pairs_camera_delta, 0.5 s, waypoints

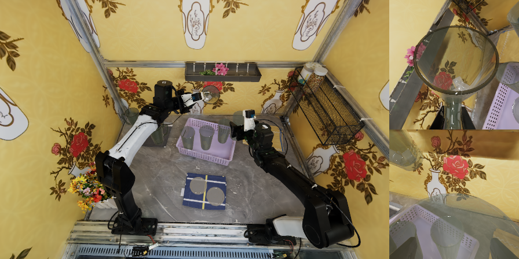R 217 -35 808, -27 -60 75, 96 -22 17, 80. L 10 -145 768, 78 -29 56, 26 96 14, 13. Camera 883, -1 -63 -78

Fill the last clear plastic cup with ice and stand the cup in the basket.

R: position x=-115 y=+53 z=-71 rotation rx=-1.1 ry=-8.1 rz=-11.2 grip=-1 | L: position x=+14 y=+8 z=-61 rotation rx=+28.7 ry=-1.9 rz=+9.5 grip=-13
